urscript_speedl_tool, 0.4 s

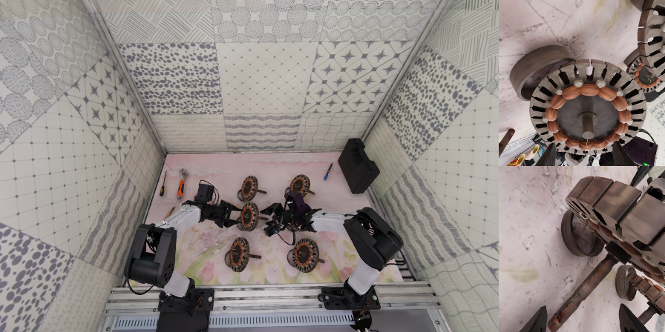R 70 856 398, -77 60 23, -39 -72 58, 57. L -50 810 385, 81 58 13, 28 -57 77, 49. Camera 906, 0 77 63, 100 0 0

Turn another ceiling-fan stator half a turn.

speedl(in_tool([-0.001, -0.011, 0.044, -0.03, -0.02, 0.04]), a=5) # right
rq_move(124) # right
speedl(in_tool([0.007, 0.009, 0.038, -0.03, 0.00, 0.02]), a=5) # left
rq_move(122) # left
